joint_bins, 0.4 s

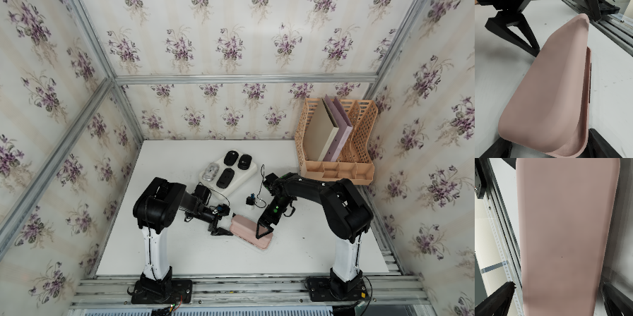R joints 30 113 70 -58 -40 -31, 203 -53 53, -45 48 -75, 68 -35 -64, 89. L joints -18 118 47 -8 65 79, 244 63 12, -21 -89 -41, -97 23 0, 72. Camera -127 49 895, 64 -1 -77, -1 -100 0

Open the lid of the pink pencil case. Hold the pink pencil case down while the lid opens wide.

124 120 139 114 140 127 254 128 128 128 128 128 128 196
